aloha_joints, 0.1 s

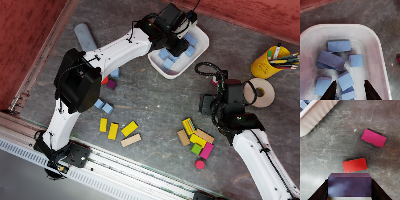R joints 26 95 59 -25 3 8, 359 -145 87, 46 15 -88, 30 -95 0, 59. L joints -25 135 112 -31 11 -1, 525 24 88, 44 -42 -80, -51 -85 16, 41. Camera 125 13 786, 21 7 -97, 35 -94 1
[-0.430, 2.350, 1.956, -0.545, 0.195, -0.022, 0.46, 0.447, 1.663, 1.027, -0.430, 0.050, 0.136, 0.66]

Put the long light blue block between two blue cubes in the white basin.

[-0.371, 2.190, 1.824, -0.597, 0.301, 0.186, 0.46, 0.472, 1.748, 1.182, -0.479, 0.032, 0.105, 0.54]
